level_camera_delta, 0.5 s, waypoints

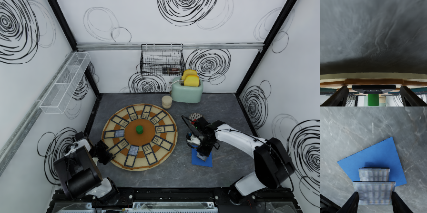R 246 815 345, 1 100 0, 54 0 84, 51. L -300 845 349, 35 88 33, -68 0 73, 74. Camera 885, 0 77 64, 100 0 0

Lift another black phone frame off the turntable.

R467484499500503500495 L500500500500500499470
